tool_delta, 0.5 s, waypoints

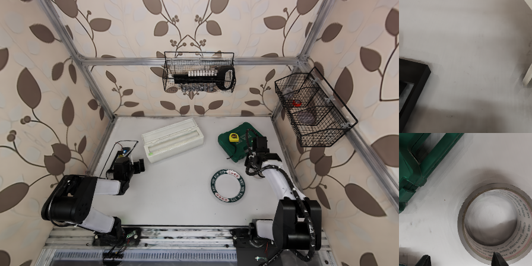R 268 774 421, 16 89 43, 93 0 -36, 44. L -379 836 472, -13 55 82, 99 3 14, 93. Camera 881, -1 78 62, 100 1 0

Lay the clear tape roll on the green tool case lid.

R488501571500499499498
